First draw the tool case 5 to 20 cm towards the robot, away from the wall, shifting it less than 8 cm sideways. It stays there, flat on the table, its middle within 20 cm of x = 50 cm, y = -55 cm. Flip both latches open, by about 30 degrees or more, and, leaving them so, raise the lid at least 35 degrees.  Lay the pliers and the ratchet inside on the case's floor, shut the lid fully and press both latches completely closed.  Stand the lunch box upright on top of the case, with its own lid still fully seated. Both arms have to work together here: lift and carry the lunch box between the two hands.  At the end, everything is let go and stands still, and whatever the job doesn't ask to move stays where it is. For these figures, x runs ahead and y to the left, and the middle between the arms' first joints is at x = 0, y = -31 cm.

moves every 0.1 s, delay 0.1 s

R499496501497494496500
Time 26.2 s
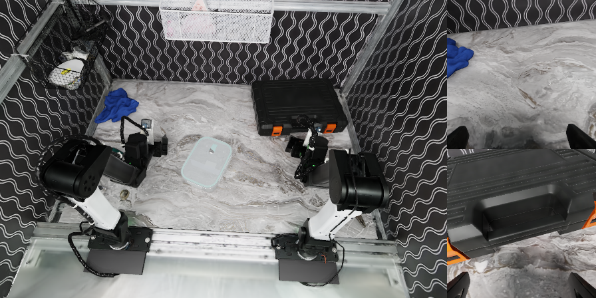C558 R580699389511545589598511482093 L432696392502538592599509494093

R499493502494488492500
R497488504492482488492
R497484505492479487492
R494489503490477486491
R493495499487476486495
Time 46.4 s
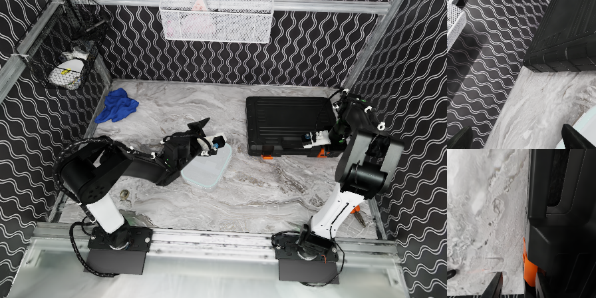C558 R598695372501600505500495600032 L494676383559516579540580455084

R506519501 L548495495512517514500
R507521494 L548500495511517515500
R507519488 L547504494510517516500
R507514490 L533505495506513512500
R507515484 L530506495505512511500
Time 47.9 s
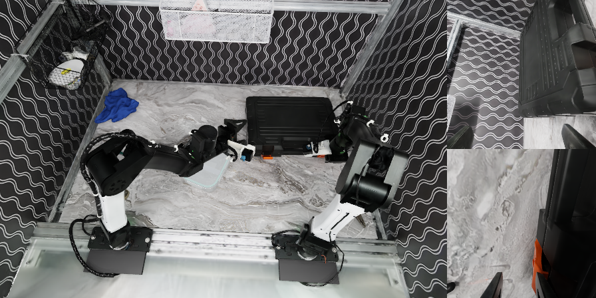C558 R598699367500599515498485599032 L521675380577519561503594467084

R505518469489502499500 L504500499
R505516475491501499500 L502500499
R505511483493501499500
R505506489495501499500
R506504492496501499500
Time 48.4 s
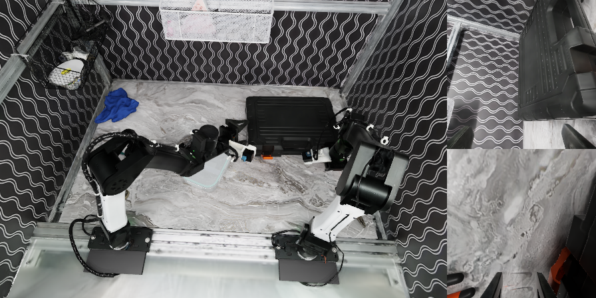C558 R598703361500600509499491600032 L522675379578519560502594467084

R506504492496501499500
R506504492496501499500
R504504493497501499500
R502504494497500500500
R500504496
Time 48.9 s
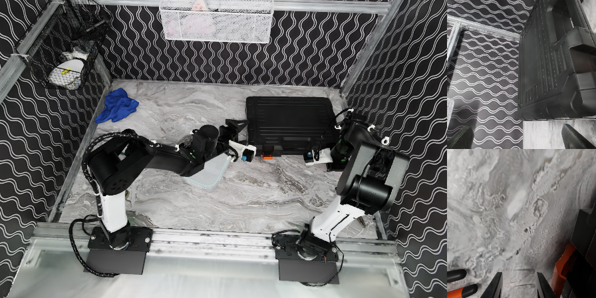C558 R599703360502600508499492600032 L522675379578519560502594467084

R499503497
R499502498
hold
hold
hold
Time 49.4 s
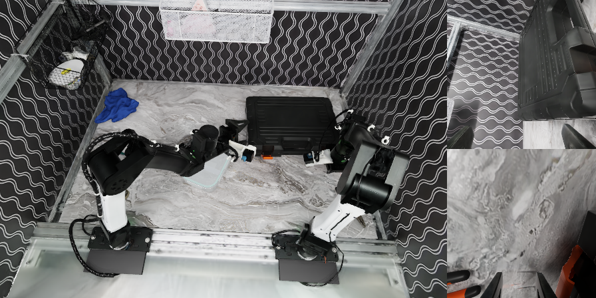C558 R599704359501600506499494600032 L522675379578519560502594467084

R494489500
R488478500
R480472505
R476468512503501499500
R471474519504502499500
R469482520503503499500
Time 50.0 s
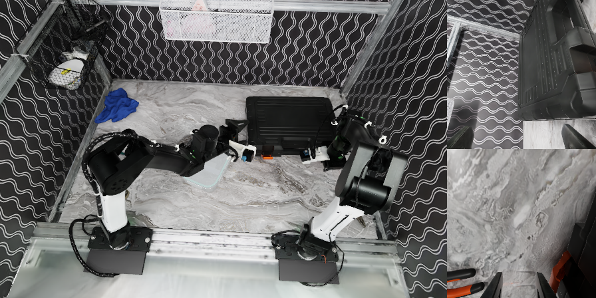C558 R593699360500600504497496600032 L522675379578519560502594467084

R467487522502504499500
R466491524502504499500
R470495526501505500500
R473497526501505500500
R483497520502505500500
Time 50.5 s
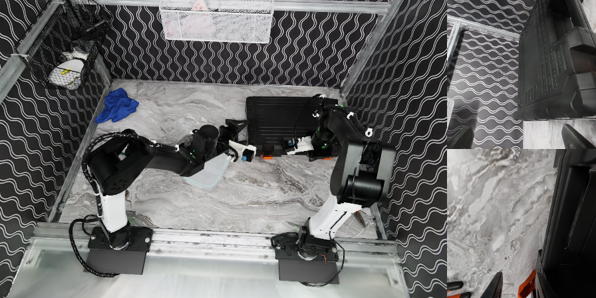C558 R580697369501600504496496600032 L522675379578519560502594467084

R487498519502504500500
R489499519502504500500
R489499521503503500500
R491503516503502500500
R494504512503502500500
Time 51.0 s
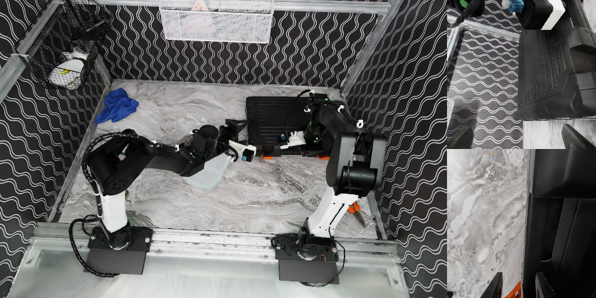C558 R577698373501600503498497600032 L522675379578519560502594467084

R495505512504502499500
R496506512504501499500
R495507510504501500500
R496509508503501500500
R496510507
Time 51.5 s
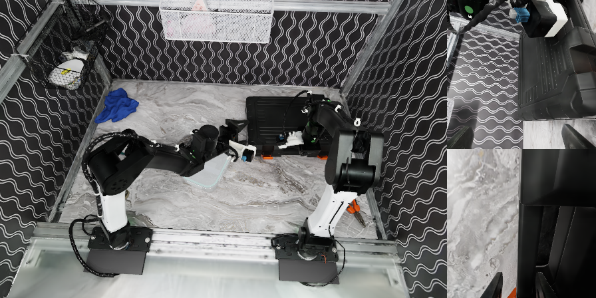C558 R577700375501600504499496600032 L522675379578519560502594467084

R496508508
R496507508
R496507507
R496507508
R496507508
R496507508
R496507507
R496507507
R496507508
R496502507502501500505
R496497506503501500505
R496492506503501500500
R496487507503501500500
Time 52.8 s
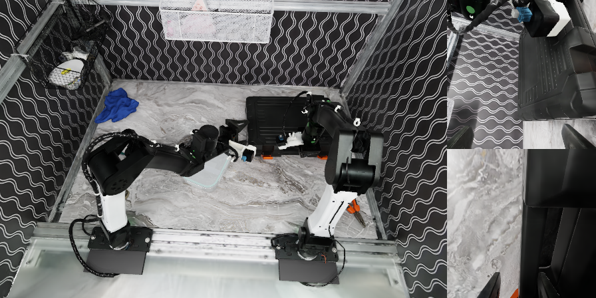C558 R577701374502600503499497600036 L522675379578519560502594467084

R496488508503501500500
R496490509504501500500
R496497509503501500500
R496501508503501500500
R496503508503501500500
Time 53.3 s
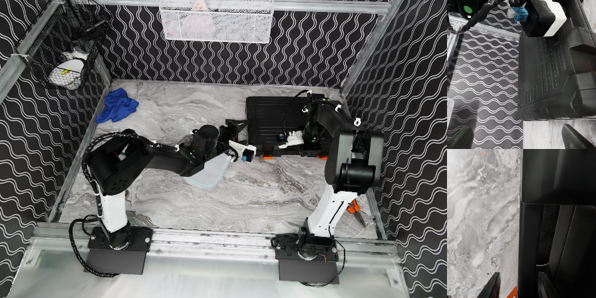C558 R577700375502600503499497600036 L522675379578519560502594467084

R496506508503501500500
R496508507503501500500
R496510506
R496507506
R496503507503501500500
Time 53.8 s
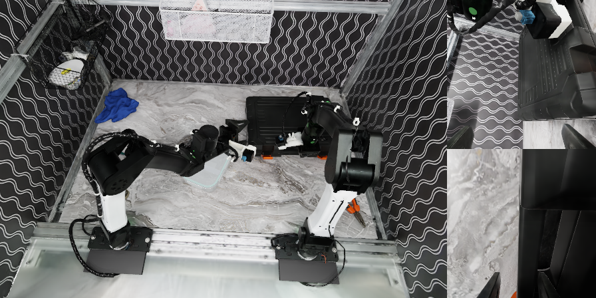C558 R577702375502600503499497600036 L522675379578519560502594467084

R496501508503501500500
R496500507
R496500507
R496500507
R496500506
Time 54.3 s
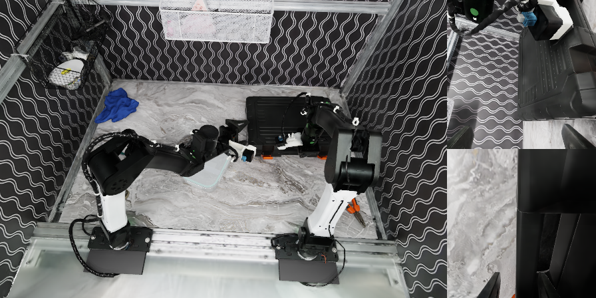C558 R577703375502600504499496600036 L522675379578519560502594467084

R498500504
R499499503
hold
hold
hold
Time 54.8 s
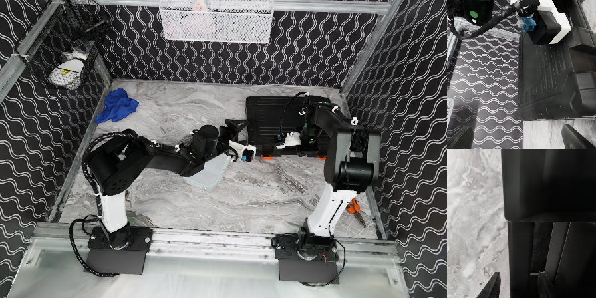C558 R576703376502600506500494600036 L522675379578519560502594467084

R500499500500500500495
R500499501500500500495
R500499500500500500494
R500499500500500500494
R500499501500500500494
R500499500500500500494
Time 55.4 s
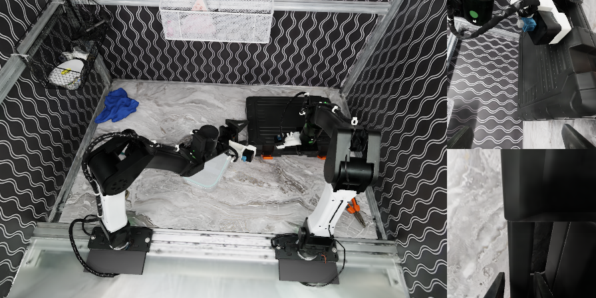C558 R576703376502600506500494600027 L522675379578519560502594467084

R500499500500500500494
R500500500500500500494
R500500500500500500494
R500500500500500500494
R500500500500500500494
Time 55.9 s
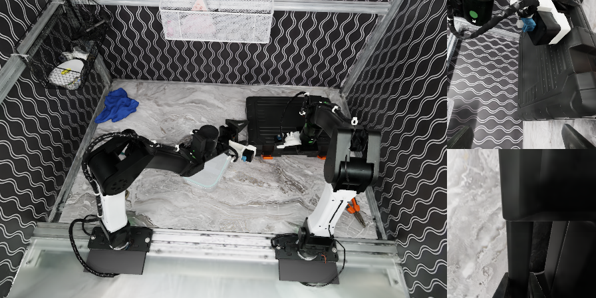C558 R576703377502600506500494600017 L522675379578519560502594467084

R500500500500500500495
R500500500500500500495
R500492500499500500507
R500484501497500500500
R500470503495500500500
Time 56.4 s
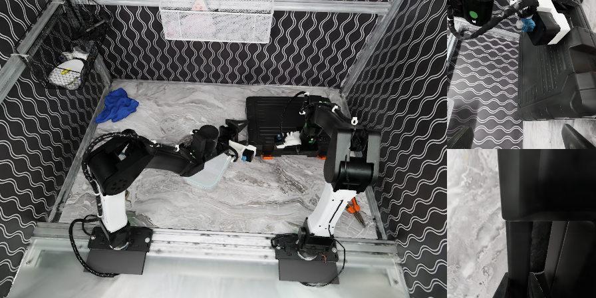C558 R576702377502600505500495600017 L522675379578519560502594467084

R500460505495499500500
R500453508495499500500
R500449510495499500500
R499450511495499500500
R499452513496499500500
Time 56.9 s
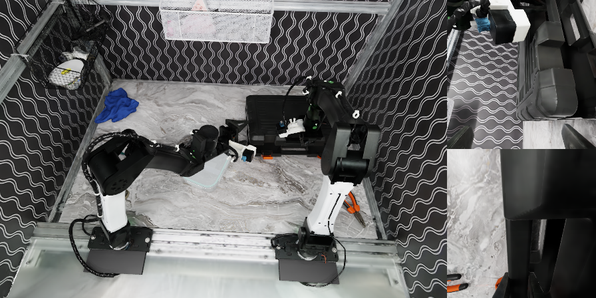C558 R576688378501600492501508600017 L522675379578519560502594467084

R499467510 L510501508
R499480506 L520502515
R500491503503499500500 L528499522
R500492504504500500500 L531494524
R500493504504500500500 L523489520
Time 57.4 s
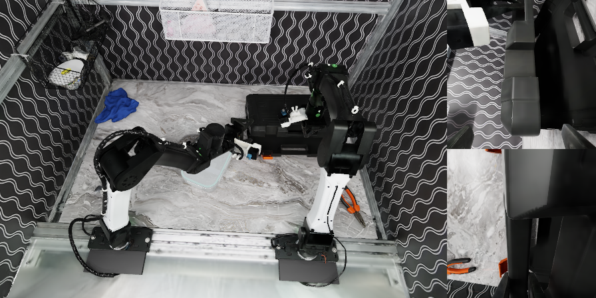C558 R576680381501599488501512599018 L529676384578518559503595468084

R500492504504499500500 L517487517
R500493504504499500515 L509492510
R500493504504499500515 L504497507
R500495502503500500510 L501501504
R499498497 L502495505
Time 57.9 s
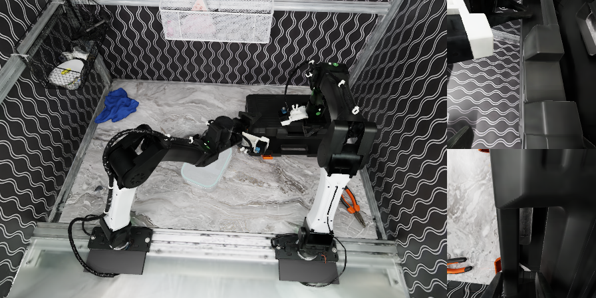C558 R576679383501600492501508600032 L533675387578520559501594467084

R499500496 L502489505
R500502496 L502486505
R501492492503500500500 L502485505502499497500
R502480489509501500500 L502485505502499497500
R506479478512505500500 L501486504502499497500
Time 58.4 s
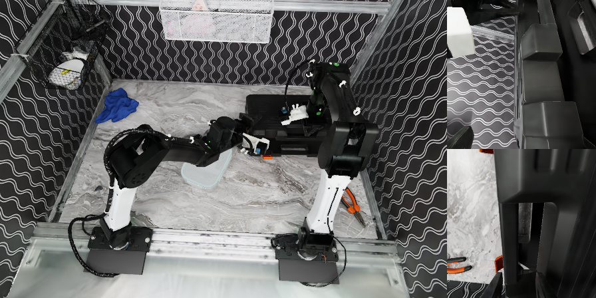C558 R576677381502600494500506600032 L533677387578523558499594465084

R511483472513508500500 L501488503502500497500
R515496468510513500507 L499481507500499496500
R520505472508518500507 L498473511498498494500
R522511476507523500506 L496463517495497492495
R524512477508526499500 L493458520492496490495
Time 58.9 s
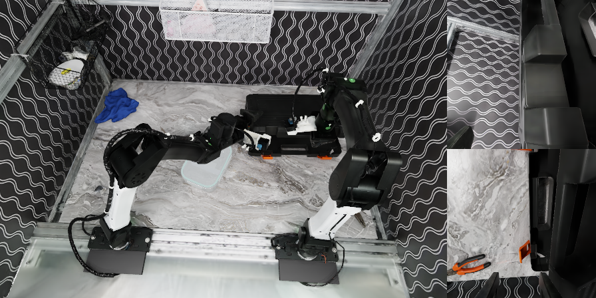C558 R579672365503600507513493599039 L534672390578520559503593464082

R525512477508528499505 L492456522490496489494
R527512478508529498500 L490455522489495488495
R528514479507528500505 L489457524488496488494
R529516479505528501500 L489461524487496488500
R530518479503527504505 L488468527486496488494
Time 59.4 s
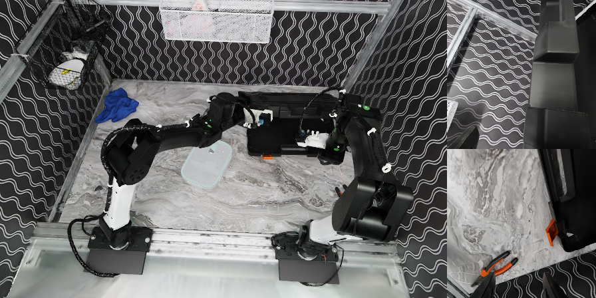C558 R587676353507599512541486590046 L534658401577516562518588456074

R529519480503526506500 L488475530485497489495
R528520480503525507506 L489486532484497489494
R526520480503524508500 L491498534483498489500
R525520480503523508505 L493508535482499489500
R525520480503523508500 L494513536481498489500
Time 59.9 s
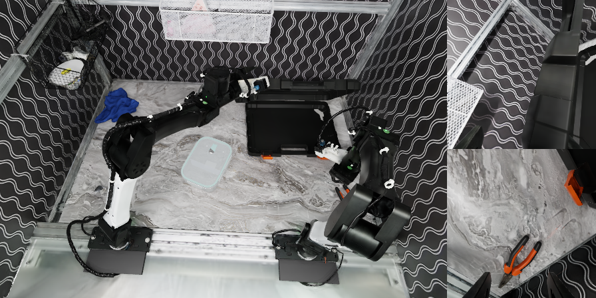C558 R598684341506599511569488571054 L530642415575509565536577447066

R525520480503522508505 L493517539479498489500
R525520480503522508500 L493522539478498489500
R525520480504522508505 L493528536477498490500
R524520481503521508500 L494534532478498492500
R517516489503514507500 L496537521481499496500
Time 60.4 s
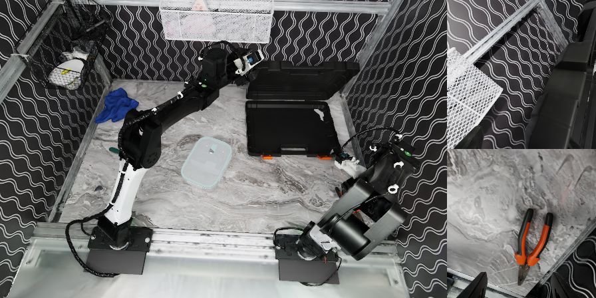C558 R609690329501599511588493546061 L528636431575504566551560438066

R514516491502512507500 L497539517482499498500
R512515492502511507500 L498541516482499499500
R513516489502512507500 L498541517483499499500
R511515491502510506500 L497541516484499500500
R506512495502506505500 L498542511486500502500
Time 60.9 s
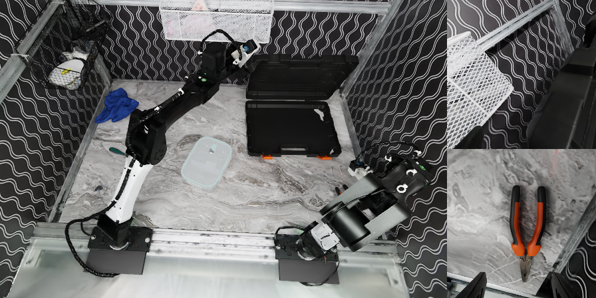C558 R615695323498599513595498530062 L527635437574502567558548434066

R503508499502503504500 L498542511486500503500
R501507501501501503500 L499542512486500503500
R500507501501501503500 L498543513486499502500
R500507501501501503500 L498543513486499502500
R499507501501501504500 L499544513485499502500
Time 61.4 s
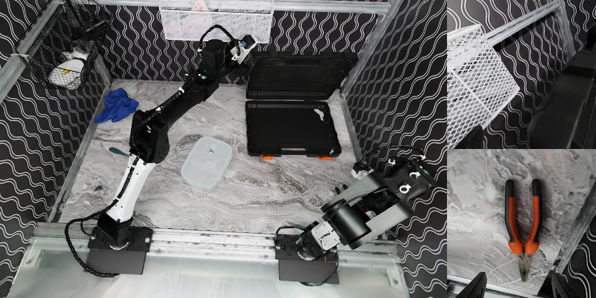C558 R616696322498599514596498527062 L527635441574502567561541432066

R499505501500501503500 L499543514485499502500
R499503501 L499543510486500503500
L500544506487500505500
L500544504488501506500
L501542504490501506500
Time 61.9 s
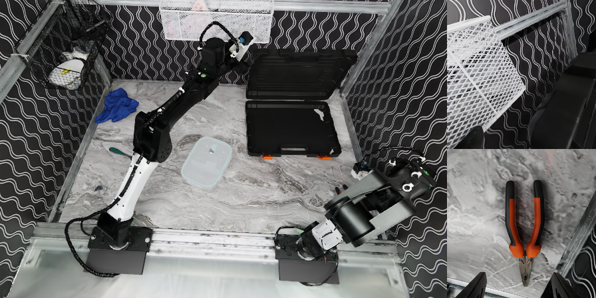C558 R616697323496599515597500526062 L526635444573503568563535431066

L501541504490501506500
L501541504490501506500
L501537503491500505500
L501526501494501504500
L502513499497501502500
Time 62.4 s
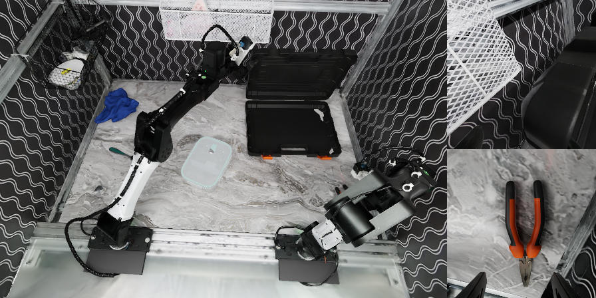C558 R616697323496599515597501526062 L526644445573511567561533428066

L502505498
L502504498
L502503498
hold
L501493499
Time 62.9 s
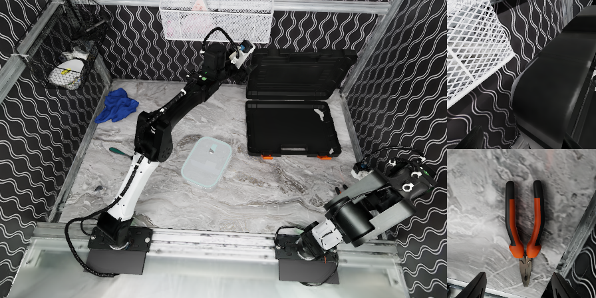C558 R616697323496599515597501526062 L526648445573514567560532427066

L501492499
L501492499
L501492499
L501492499
L501492499
L500493500
L500493500
L500494500
L500495499
